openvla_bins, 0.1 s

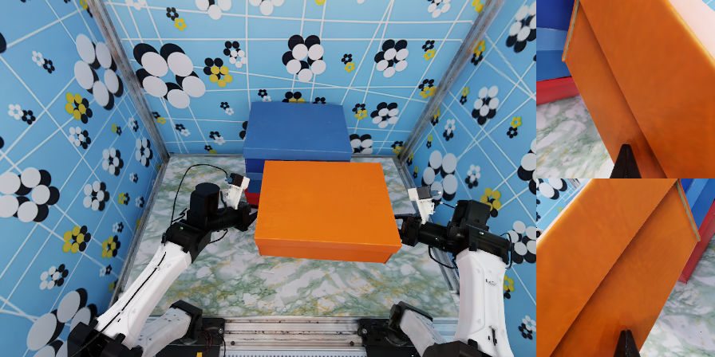R 323 114 686, -73 -22 64, 66 -4 75, 0. L -24 92 724, 80 -11 59, 60 8 -80, 0. Camera 885, 0 -63 -77

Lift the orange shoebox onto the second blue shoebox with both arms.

124 118 117 128 127 131 0 124 118 117 127 130 124 0
